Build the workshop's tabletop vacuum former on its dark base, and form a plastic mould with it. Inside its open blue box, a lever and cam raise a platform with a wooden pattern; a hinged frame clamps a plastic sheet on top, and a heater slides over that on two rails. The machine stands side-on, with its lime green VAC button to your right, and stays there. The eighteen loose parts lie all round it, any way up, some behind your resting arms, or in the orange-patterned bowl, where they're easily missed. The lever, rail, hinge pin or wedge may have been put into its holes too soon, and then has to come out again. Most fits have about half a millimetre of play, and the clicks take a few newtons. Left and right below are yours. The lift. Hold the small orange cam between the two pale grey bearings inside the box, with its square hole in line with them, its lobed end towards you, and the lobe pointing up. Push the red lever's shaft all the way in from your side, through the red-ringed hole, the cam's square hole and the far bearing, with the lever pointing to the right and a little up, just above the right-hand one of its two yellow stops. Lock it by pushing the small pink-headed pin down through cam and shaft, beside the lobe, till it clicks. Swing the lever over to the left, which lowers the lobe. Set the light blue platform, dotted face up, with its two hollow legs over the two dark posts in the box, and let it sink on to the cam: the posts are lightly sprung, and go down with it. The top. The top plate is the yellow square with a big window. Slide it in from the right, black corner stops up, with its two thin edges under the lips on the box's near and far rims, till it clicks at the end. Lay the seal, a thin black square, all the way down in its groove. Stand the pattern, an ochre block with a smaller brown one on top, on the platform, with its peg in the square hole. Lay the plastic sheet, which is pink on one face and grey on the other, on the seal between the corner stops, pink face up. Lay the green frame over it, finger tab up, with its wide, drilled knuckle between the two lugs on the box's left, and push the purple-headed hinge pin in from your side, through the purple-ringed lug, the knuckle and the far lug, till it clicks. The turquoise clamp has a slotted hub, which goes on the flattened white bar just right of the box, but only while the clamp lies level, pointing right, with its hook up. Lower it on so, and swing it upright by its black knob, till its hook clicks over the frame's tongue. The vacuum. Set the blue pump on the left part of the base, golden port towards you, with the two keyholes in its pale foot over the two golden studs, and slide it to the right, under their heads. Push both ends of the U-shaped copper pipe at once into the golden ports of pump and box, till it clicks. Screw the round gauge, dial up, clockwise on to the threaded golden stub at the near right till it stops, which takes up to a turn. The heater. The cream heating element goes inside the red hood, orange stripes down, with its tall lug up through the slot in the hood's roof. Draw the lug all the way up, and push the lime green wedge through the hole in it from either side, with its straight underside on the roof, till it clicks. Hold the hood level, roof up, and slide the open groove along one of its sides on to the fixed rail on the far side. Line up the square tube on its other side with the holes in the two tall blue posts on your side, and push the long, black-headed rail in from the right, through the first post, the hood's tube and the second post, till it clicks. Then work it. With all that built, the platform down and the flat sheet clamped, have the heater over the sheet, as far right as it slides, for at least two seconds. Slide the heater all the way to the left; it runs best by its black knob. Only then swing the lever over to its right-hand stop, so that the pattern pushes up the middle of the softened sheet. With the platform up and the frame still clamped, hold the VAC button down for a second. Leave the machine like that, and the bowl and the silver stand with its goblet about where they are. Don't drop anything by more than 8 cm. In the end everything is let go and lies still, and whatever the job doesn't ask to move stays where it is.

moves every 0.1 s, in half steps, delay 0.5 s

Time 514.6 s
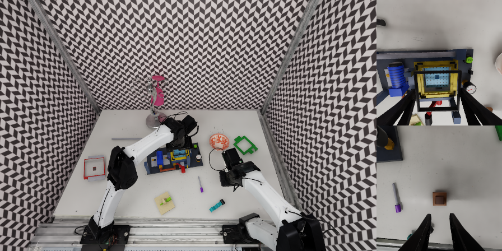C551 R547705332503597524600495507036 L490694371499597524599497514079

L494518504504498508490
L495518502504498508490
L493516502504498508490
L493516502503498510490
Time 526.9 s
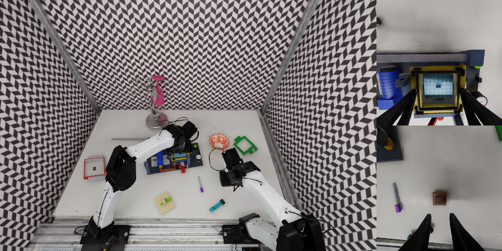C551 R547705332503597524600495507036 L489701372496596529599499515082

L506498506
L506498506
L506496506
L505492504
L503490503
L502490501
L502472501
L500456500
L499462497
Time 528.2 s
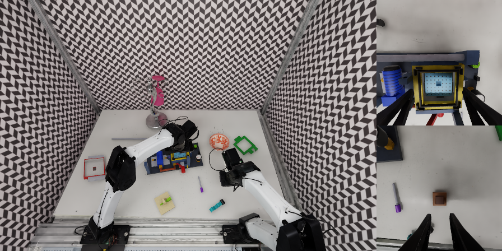C551 R547705332503597524600495507036 L490698372497595530599499515090

L496506494
L495508496
L497508497
L499506497
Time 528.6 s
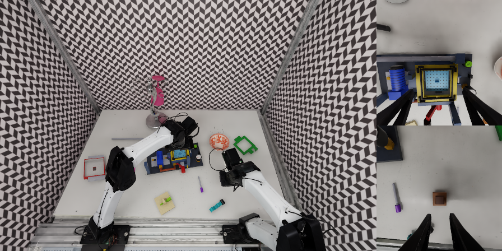C551 R547705332503597524600495507036 L490693372497595531599498515090

L501504498
hold
hold
hold
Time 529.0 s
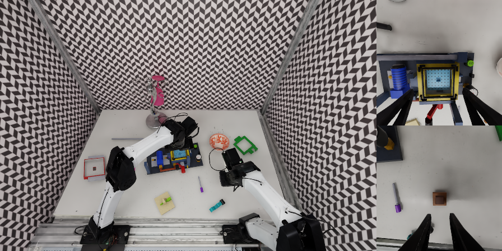C551 R547705332503597524600495507036 L489694372496596529599499515090

R497504501
R497508503
R498518506501500498500
R499530510
R500538513
R499540516
R496526518
R495522520
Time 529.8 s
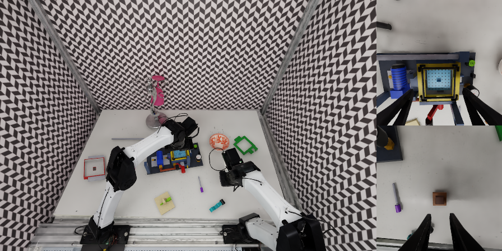C551 R547705332503597524600495507036 L489694372496596529599500515090

R496520518
R497524516
R498520512
R498518512
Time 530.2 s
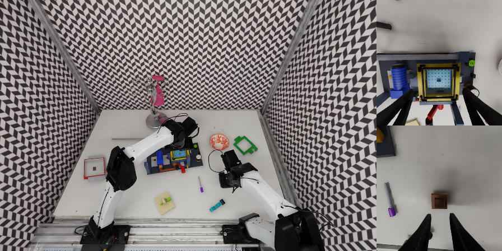C551 R547710332504597522600495507036 L489694372496596529599500515090

R498518512
R498520512
R501520511
R501516511
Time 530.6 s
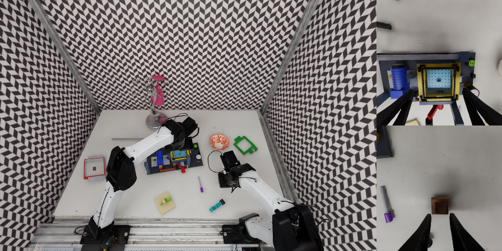C551 R546713333504597523600495507036 L489694372496596529599500515090

R499510508
R500508506
R500508506
R501508504
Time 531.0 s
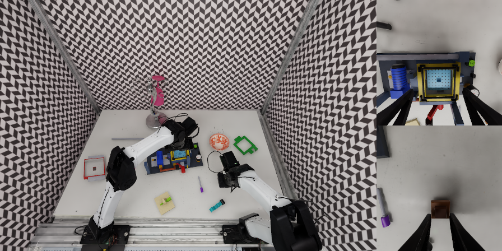C551 R546715334503597523600495507036 L489694372496596529599500515090

R501508504
R501506503
hold
hold
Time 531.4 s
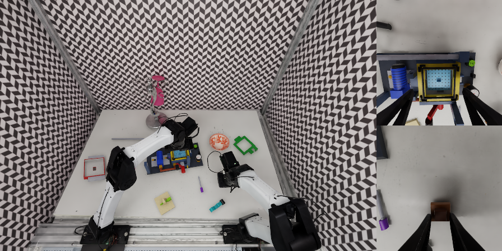C551 R546716335503597524600495507036 L489694372496596529599500515090

hold
hold
R501500498498500499495
R501500498498500499495
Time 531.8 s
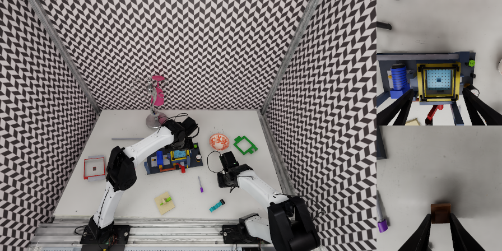C551 R546716335503597524600495507036 L489694372496596529599500515090

hold
hold
hold
hold
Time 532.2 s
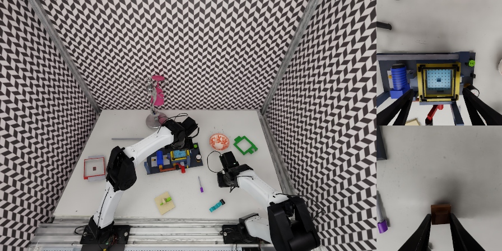C551 R546717335503597524600495507035 L489694372496596529599500515090

R500500500500500500493
R500500500500500500493
hold
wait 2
R500500500500500500490
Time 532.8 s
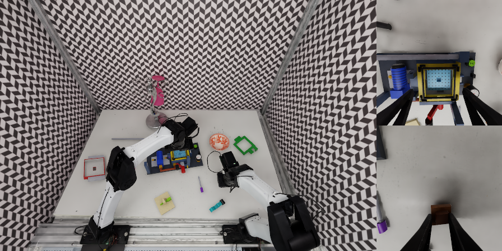C551 R546717335503597524600495507031 L489694372496596529599500515090

hold
hold
hold
hold
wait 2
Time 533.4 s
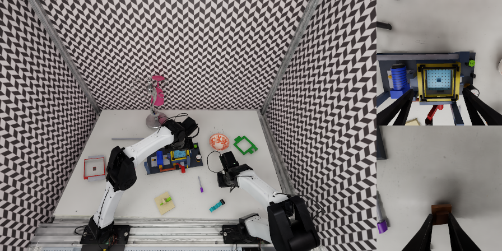C551 R546717335503597524600495507030 L489694372496596529599500515090

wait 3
R500482500
R501464498
R500448500
R498434506
R498448506
R500468500
R501484496
R500488500
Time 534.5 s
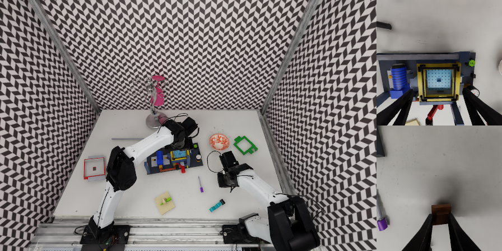C551 R546715334504597522600494507030 L489694372496596529599500515090

R498486506
R497486508
R497486508
R497488508
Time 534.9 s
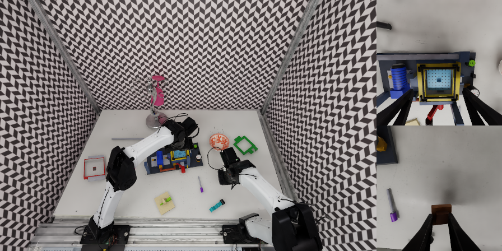C551 R546710335504597523600494507030 L489694372496596529599500515090

R498492506
hold
hold
hold
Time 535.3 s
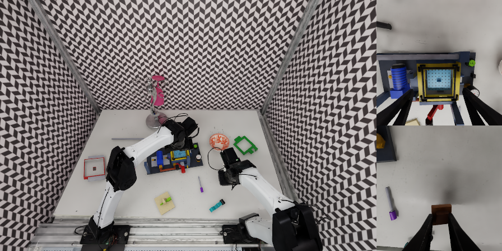C551 R546709334504597522600494507030 L489694372496596529599500515090

hold
R498508499
R500518500
R500526500
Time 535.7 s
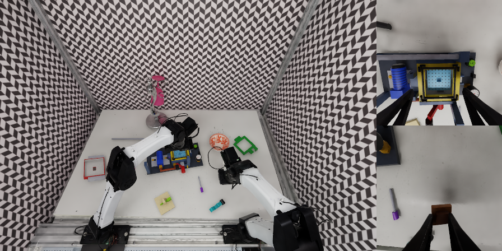C551 R546708335503597524600495507030 L489694372495596529599500515090

R500534500
R499540496
R499542496
R499542497
R499542497
R499534497
R499526497
R499520497498500499514
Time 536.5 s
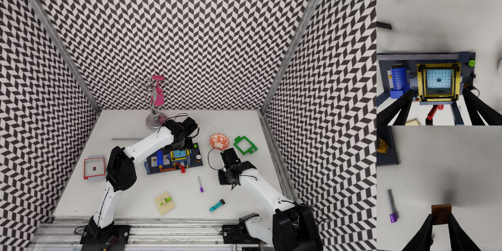C551 R546710336503597525600495507030 L489694372495596529599500515090

R499520496496500499510
R500520494496500499506
R500518494
R503514492
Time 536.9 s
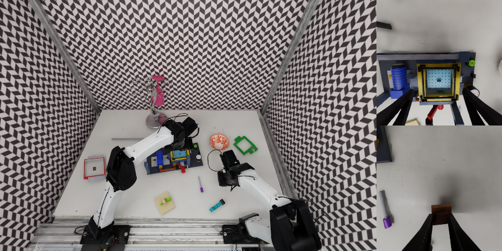C551 R546714336503597525600495507030 L489694372495596529599500515090

R502510494
R500490494
R499472491
R501456485
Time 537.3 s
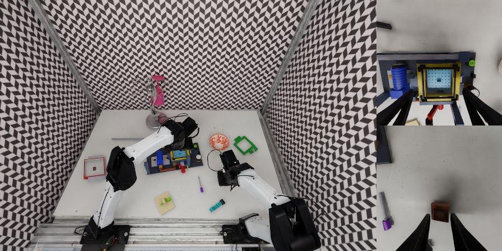C551 R546715336503597525600495507039 L489694372495596529599500515090

R499442485
R498434487
R501438484
R503456484
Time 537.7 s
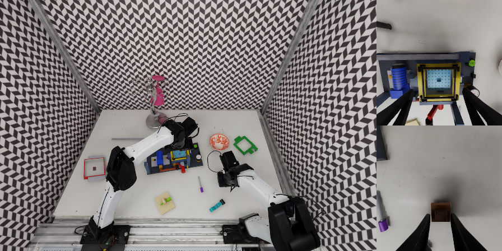C551 R546716335504597524600495507039 L489694372495596529599500515090

R503472486
R502484488
R500486494
R499484497
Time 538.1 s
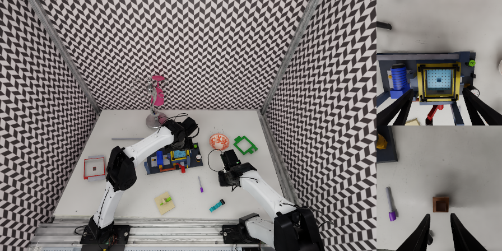C551 R546709334503597525600495507039 L489694372495596529599500515090

R497484501
R497488501
R500496500
hold
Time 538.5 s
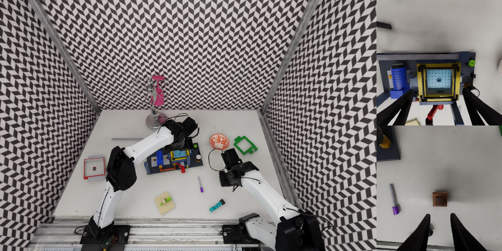C551 R547707332504597523600494507039 L489694372495596529599500515090

hold
hold
R501506504500498500493
R501510509500498500493
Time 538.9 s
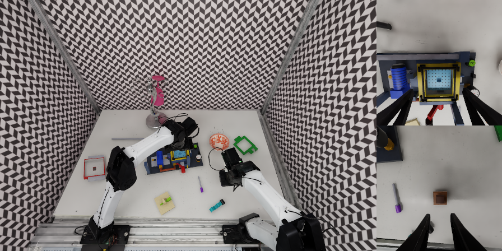C551 R547705332504597524600494507039 L489694372495596529599500515090

R501520511
R499532515
R499542515
R501548511
R501538509
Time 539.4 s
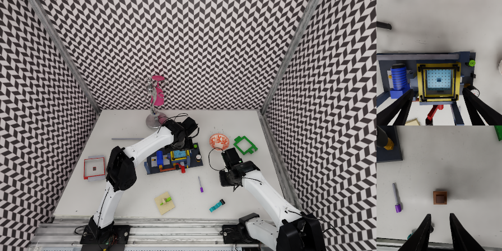C551 R547705332504597524600494507034 L489694372495596529599500515090

R501534511
R501532511
R502536507
R503532503
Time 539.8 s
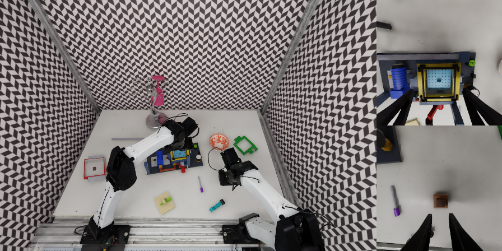C551 R546707334504597524600494507033 L489694372495596529599500515090

R501528503
R501528503
R501530503
R502532501
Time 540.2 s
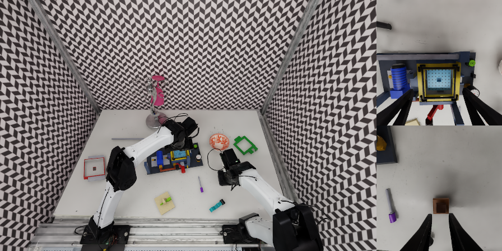C551 R546711335504597524600494507033 L489694372495596529599500515090

R502526501
R503522499
R503518497
R504518495
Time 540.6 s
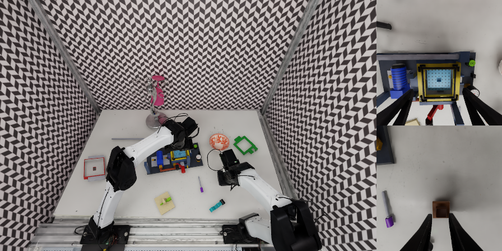C551 R546713336504597525600494507033 L489694372495596529599500515090

R504518493
R504518493
R502516494
R501508498
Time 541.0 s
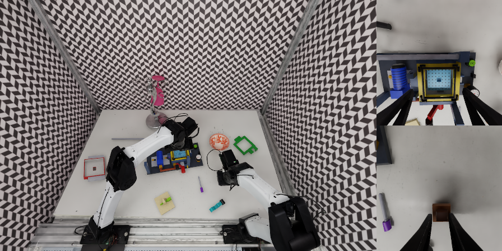C551 R546714337504597525600494507033 L489694372495596529599500515090

hold
hold
hold
hold
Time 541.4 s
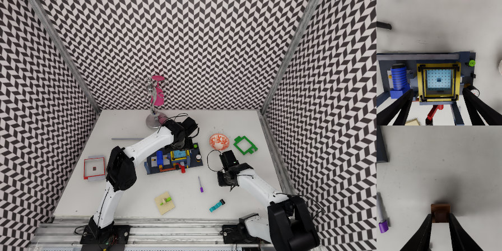C551 R546716336504597524600494507033 L489694372495596529599500515090

hold
hold
hold
hold
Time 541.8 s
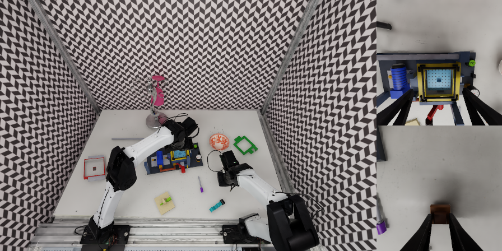C551 R547716336504597524600494508033 L489694372495596529599500515090

hold
hold
R499502497499500502493
R499502497499500502493
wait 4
R501502498500500500494
R501502498500500500494
